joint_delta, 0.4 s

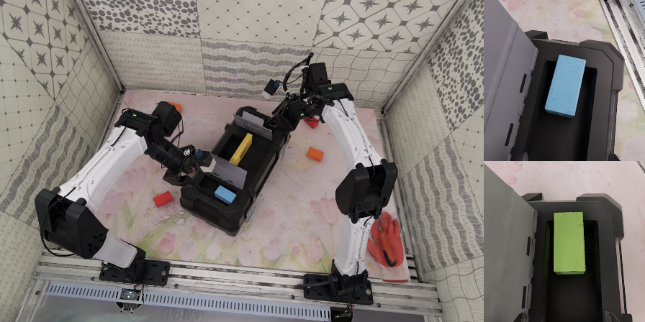R joints 17 119 121 -63 -33 -42, 449 -75 239, 22 64 -73, 92 -38 -6, 50. L joints -18 86 81 -81 42 84, 217 119 237, -17 -66 -73, -97 24 1, 50. Camera -121 -6 934, 51 2 -86, 8 -100 2

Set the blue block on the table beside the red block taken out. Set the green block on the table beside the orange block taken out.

R525519535521533536501 L464505515512505471501
